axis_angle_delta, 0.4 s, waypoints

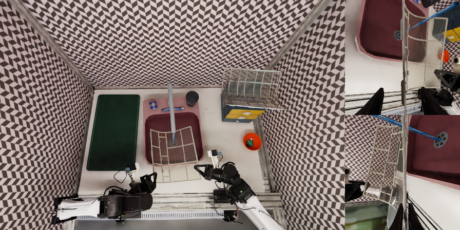R 151 -95 187, 33 88 -34, 14 -40 -90, 5. L 111 132 262, 58 -41 -70, 16 -79 59, 51. Camera 89 27 1150, 35 0 -94, -1 -100 0

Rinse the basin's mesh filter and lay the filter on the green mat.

right position: 0.0 0.0 0.0; rotation: -0.29 -0.08 -0.95 0.2; gripper: 0.0
left position: 2.5 -1.7 -2.5; rotation: 0.48 -0.83 -0.28 1.4; gripper: 5.2
